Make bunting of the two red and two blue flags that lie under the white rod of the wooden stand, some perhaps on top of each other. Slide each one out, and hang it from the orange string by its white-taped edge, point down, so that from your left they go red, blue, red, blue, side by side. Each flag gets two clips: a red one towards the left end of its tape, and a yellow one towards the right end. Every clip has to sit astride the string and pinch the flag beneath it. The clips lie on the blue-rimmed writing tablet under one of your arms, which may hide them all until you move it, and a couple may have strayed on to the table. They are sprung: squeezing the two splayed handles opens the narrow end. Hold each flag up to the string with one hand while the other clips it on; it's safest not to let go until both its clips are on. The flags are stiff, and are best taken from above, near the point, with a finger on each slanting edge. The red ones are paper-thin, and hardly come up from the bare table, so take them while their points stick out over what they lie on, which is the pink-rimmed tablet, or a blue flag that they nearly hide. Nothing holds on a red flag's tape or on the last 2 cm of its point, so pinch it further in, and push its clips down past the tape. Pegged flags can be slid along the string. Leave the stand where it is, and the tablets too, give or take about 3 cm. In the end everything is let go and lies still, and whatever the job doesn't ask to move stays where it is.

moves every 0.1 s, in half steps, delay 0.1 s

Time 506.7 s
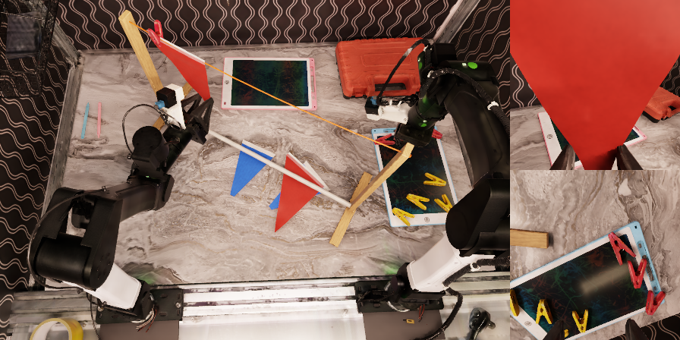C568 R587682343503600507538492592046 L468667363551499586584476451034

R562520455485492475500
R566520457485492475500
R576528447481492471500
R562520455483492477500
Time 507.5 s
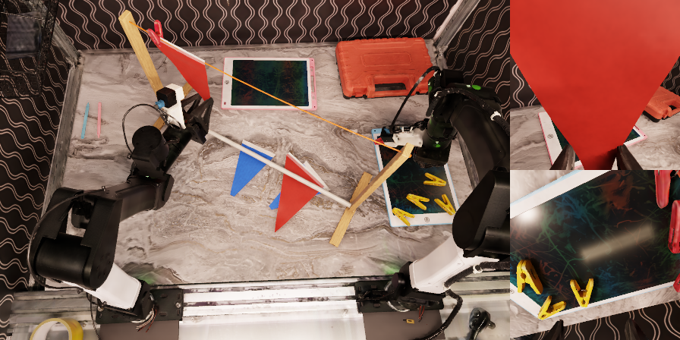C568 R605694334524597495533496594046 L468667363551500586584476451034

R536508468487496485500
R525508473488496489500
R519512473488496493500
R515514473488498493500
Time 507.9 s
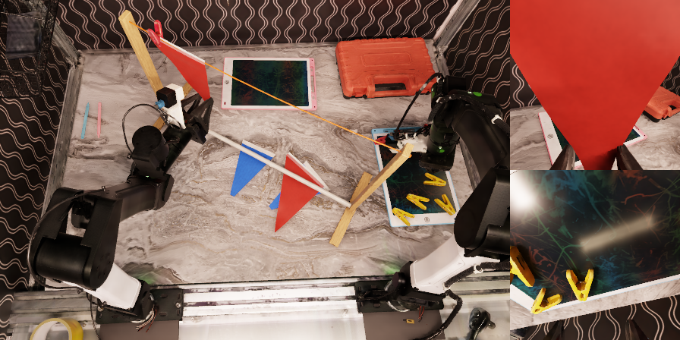C568 R609696332529596494532496595046 L468667363551500586584476451034

R513514473488498495500
R513514475488498495500
R513514475488498495500
R513516473486498495500
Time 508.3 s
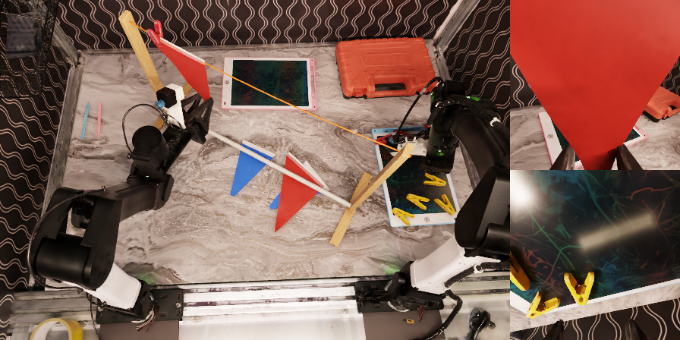C568 R611699332531595495532495595046 L468667363551500586584476451034

R509512472486498495500
R507508474486498497500
R505506474486498497500
R505504474486500499500
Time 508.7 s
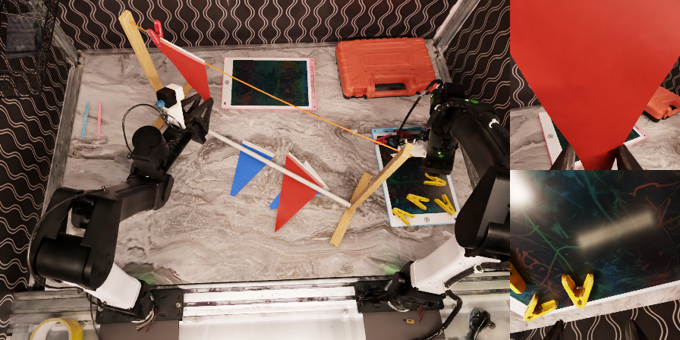C568 R611700332532595495531495595046 L468667363551500586584476451034

R505504472486500499500
R503504472486500499500
R501504472486500499500
R499504476488498499500
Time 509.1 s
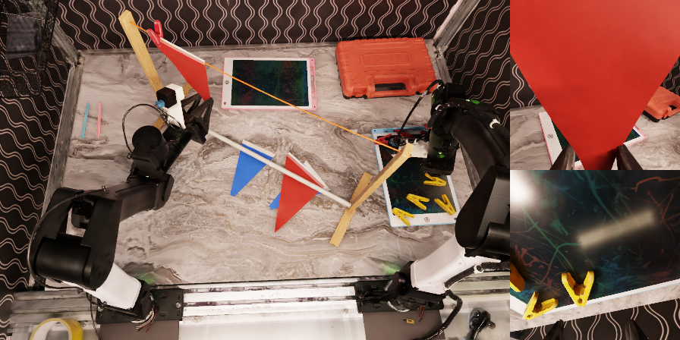C568 R612700331532595494531496595046 L468667363551500586584476451034

R499504484490498500500
R500502490
hold
hold
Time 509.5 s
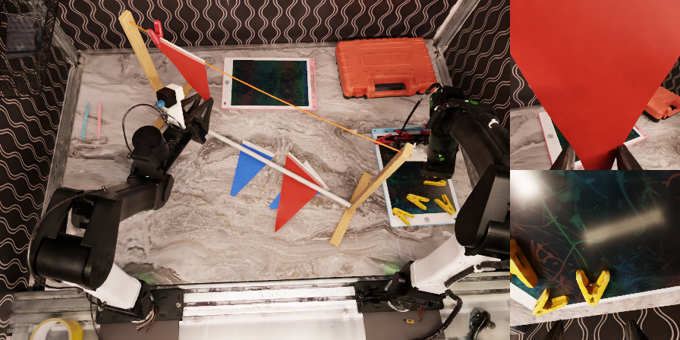C568 R612700328532594489531501595046 L468667363551500586584476451034

R500498504
R500498504
R500498504
R500498504
R500498504
R500498504
R500498504
R500498504
R498516502502502500500
R496530502
R496542500
R496540500
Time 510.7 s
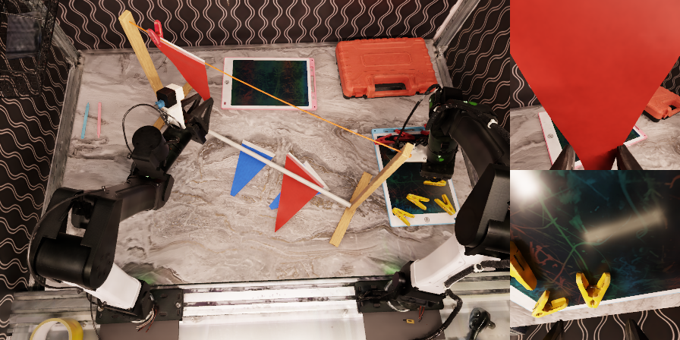C568 R612702328532594489530501595046 L468667363551500586584476451034

R496534502502504500500
R498528506504504500500
R498526504504504500500
R498526502
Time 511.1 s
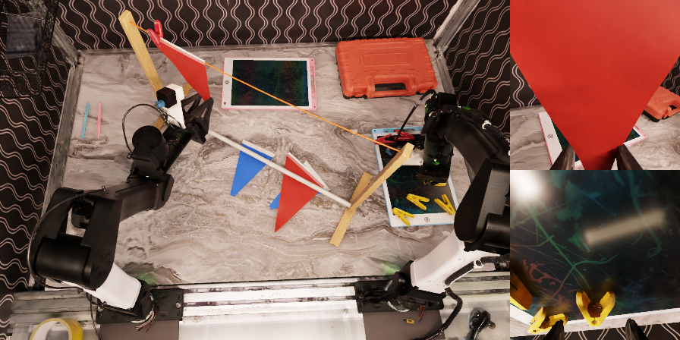C568 R612706328532594488531502595046 L468667363551500586584476451034

R496526502
R496526502
R496526500
R496520500
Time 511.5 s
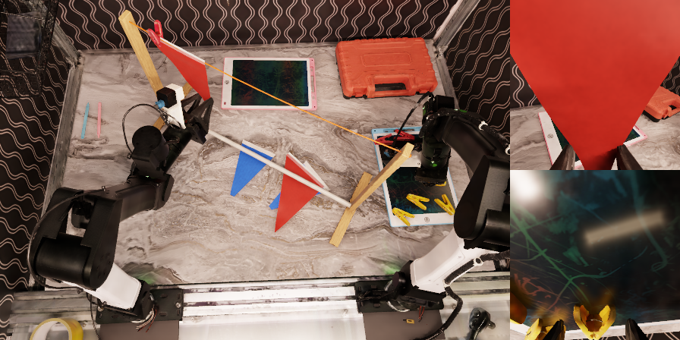C568 R612709328532594488531501595046 L468667363551500586584476451034

R496514500
R496510500
R496510500
R496510498
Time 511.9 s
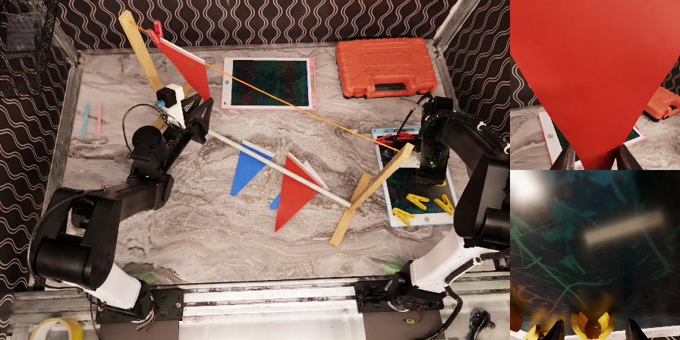C568 R612710328532594489531501595046 L468667363551500586584476451034

R496510498
R496508498
R498506500
hold
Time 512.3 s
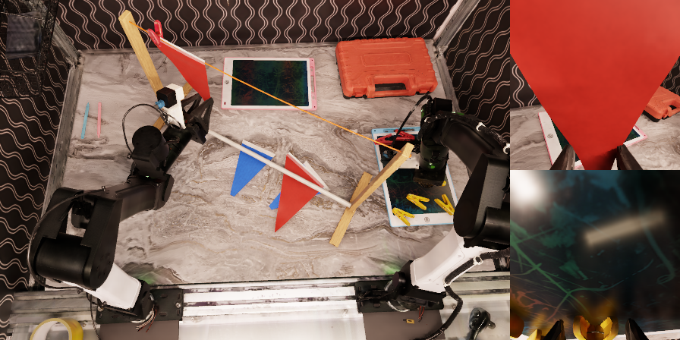C568 R612711328532594488532501595046 L468667363551500586584476451034

hold
hold
hold
R498500500500500500461
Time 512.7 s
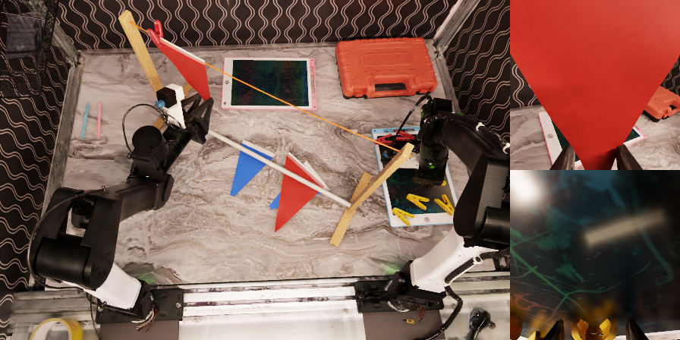C568 R612711328532594489532500595046 L468667363551500586584476451034

R498500498500500500461
R498500500500500500481
R500500500500500500494
R500500500500500500494
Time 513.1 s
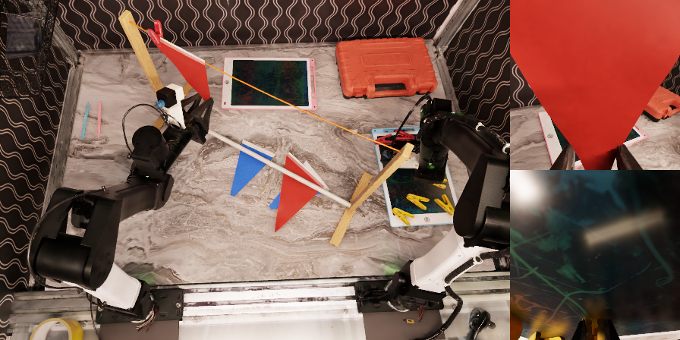C568 R612711328532594489532500595014 L468667363551500586584476451034

R500500500500500500494
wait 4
R490456504502500504490
R480414509506502508490
R453380526513502521490
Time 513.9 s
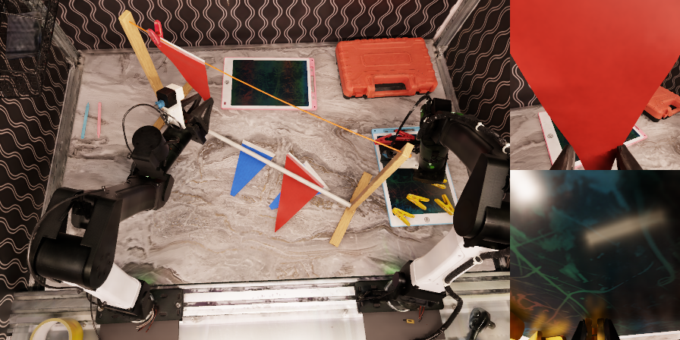C568 R611710328531594487532502595014 L468667363551500586584476451034

R430360543523506529490
R408364542526508537490
R394376533524508543490
R389384525522510547490
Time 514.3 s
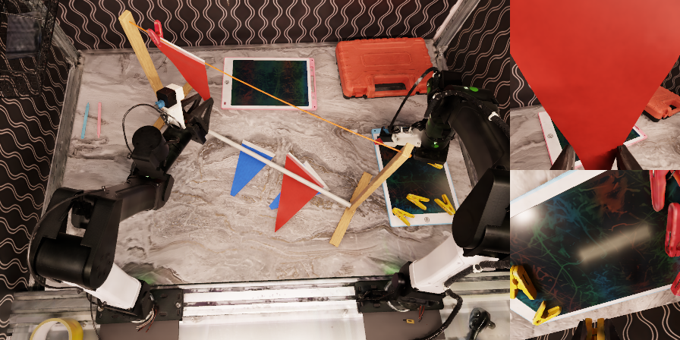C568 R602693337520598499534494594014 L468667363551500586584476451034

R387382527524512549490
R384378531526512549490
R384376531528512551490
R382376531528512551490
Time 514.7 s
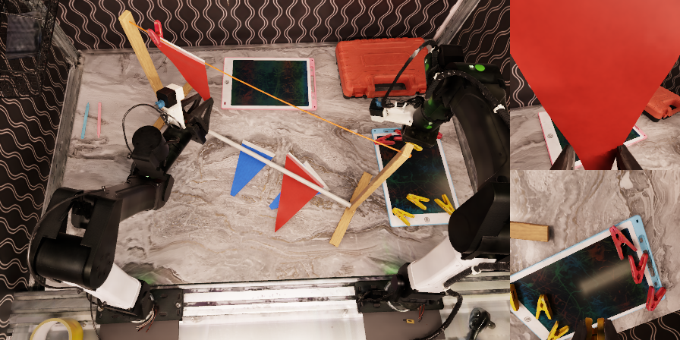C568 R585678343498599510538491592014 L468667363551500586584476451034

R381376529530510551490
R379374527530510551490
R379372527530508551490
R379368525530508551490
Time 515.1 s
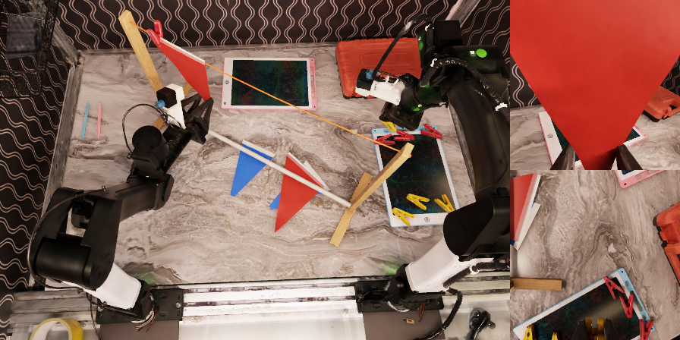C568 R565662349475594524544489589014 L468667363551500586584476451034

R377366524530508551490
R375370522528506551490
R375370524528504551490
R375370522530504551490
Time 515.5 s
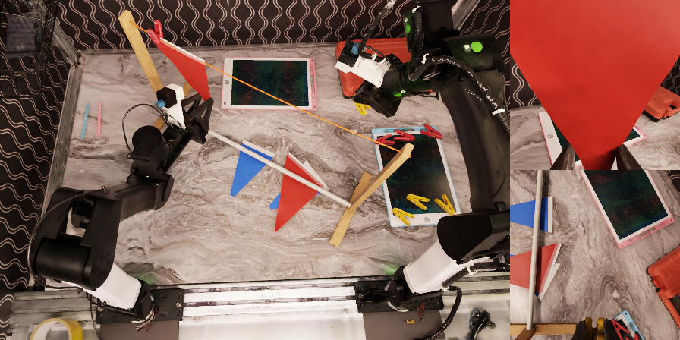C568 R548648351459585532547490587014 L468667363551500586584476451034

R375372522528502551490
R375376520528502551490
R375370518528500553490
R373368514528500553490
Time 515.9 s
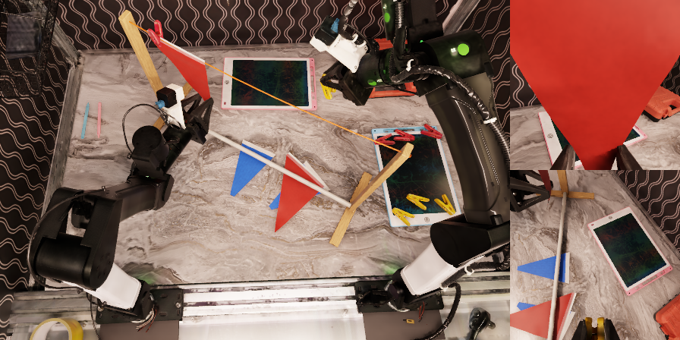C568 R529634352442571539549492587014 L468667363551500586584476451034

R373366512528500553490
R371364508528500555490
R374362504527502557490
R390374505526502553490
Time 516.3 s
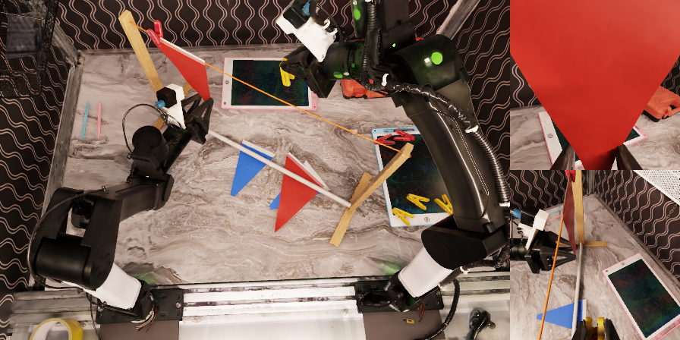C568 R508621350428555542548496587014 L468667363551500586584476451034

R404382508526504549490
R427394515524508543490
R431414523522508537490
R431434529521508533490
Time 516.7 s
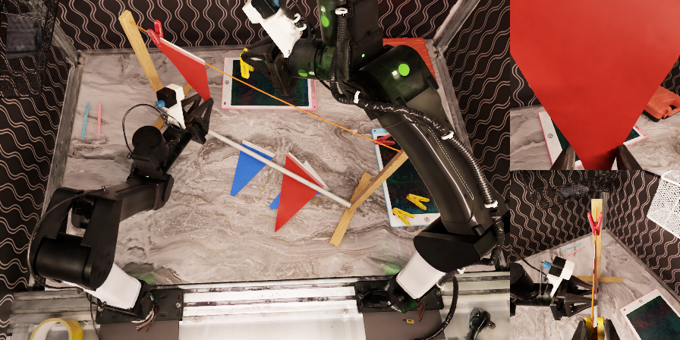C568 R492613348419540543547501588014 L468667363551500586584476451034

R434460537519508527490
R446474540519508521490
R460478538517508517490
R479470531517506515490
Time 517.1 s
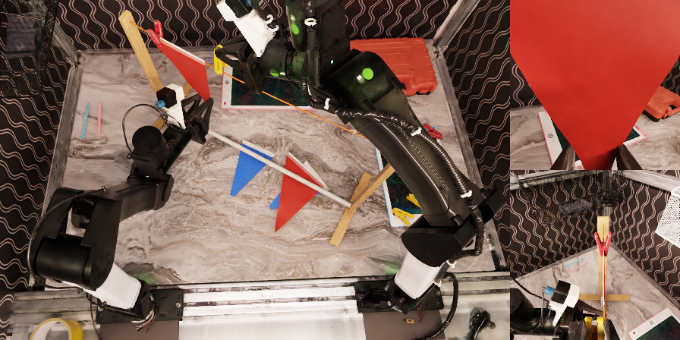C568 R481614351417533544548503588014 L468667363551500586584476451034

R483470527515506515490
R483468523515504515490
R481472523515504513490
R481476521514504511490
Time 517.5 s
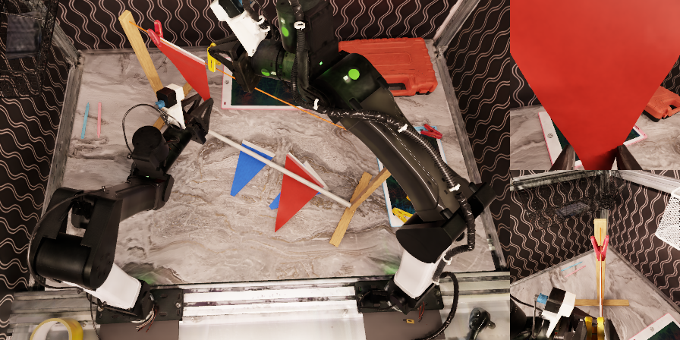C568 R478616354416531545548503587014 L468667363551500586584476451034

R483478521514504511490
R485474519514504511490
R487470519513504513490
R485472519514504511490
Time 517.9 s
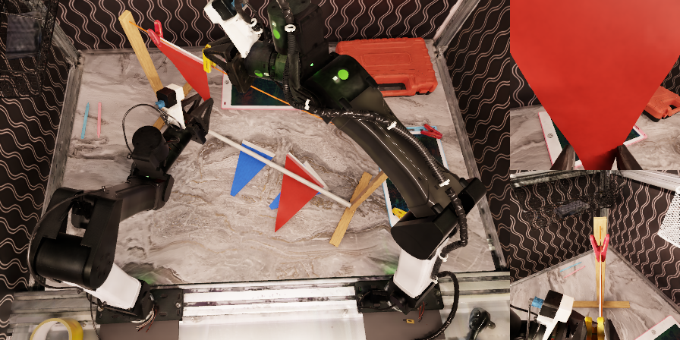C568 R476619355417531545548503587014 L468667363551500586584476451034

R489470518514504511490
R491468514514504511490
R496462510514502511490
R498458510514502511490
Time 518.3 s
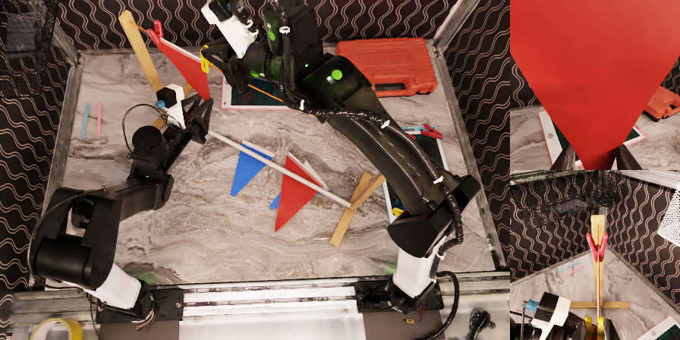C568 R475620357417532546549503587014 L468667363551500586584476451034

R498460510514502511490
R498460510514502511490
R500462508512502511490
R500468506510502508490
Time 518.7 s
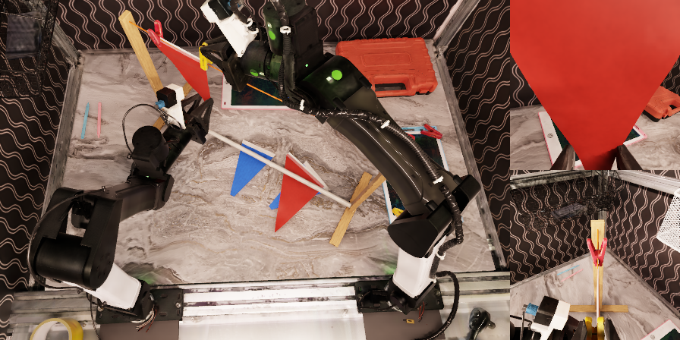C568 R474619357417529547549502587014 L468667363551500586584476451034

R500476504506502506490
R502484502
R502488500
R502492500
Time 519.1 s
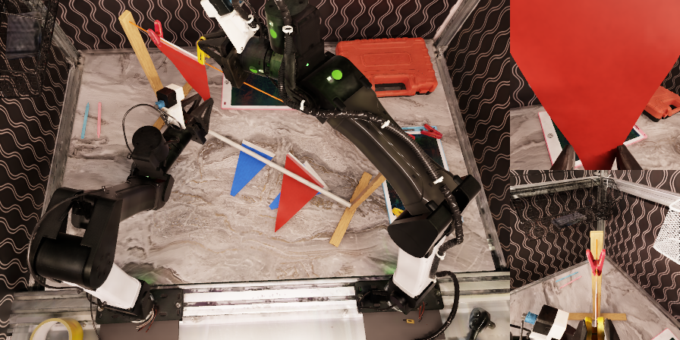C568 R474616358416525548549500587014 L468667363551500586584476451034

R502496500
hold
hold
hold
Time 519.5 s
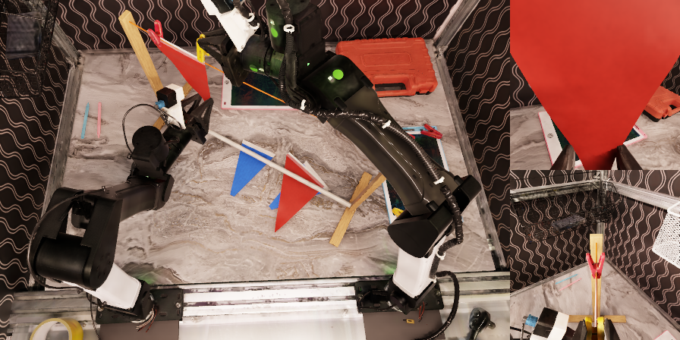C568 R474615358416524548550500587014 L468667363551500586584476451034

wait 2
R496508504
R490514508
R483524511
R479532513
R475536513
R475536511
R480536509
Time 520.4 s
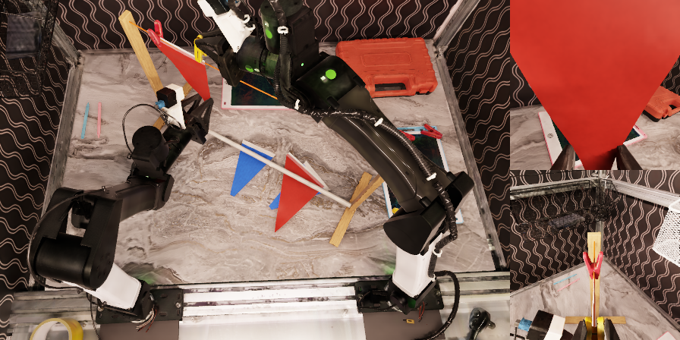C568 R472617360416524549550500587014 L468667363551500586584476451034

R482538507
R484538507
R486534505
R486534503
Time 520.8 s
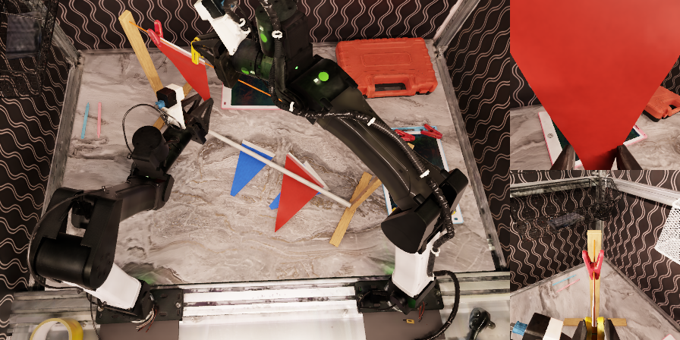C568 R470620361416524549550500587014 L468667363551500586584476451034

R488534503
R488536503
R488536503
R488534503
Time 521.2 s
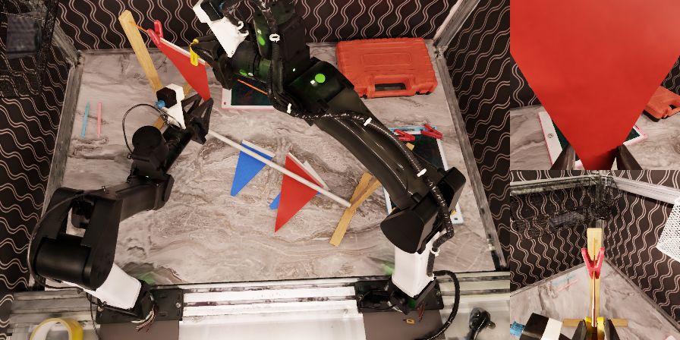C568 R470621361416523549550500587014 L468667363551500586584476451034

R490530502
R490526502
R492526502
R492526502
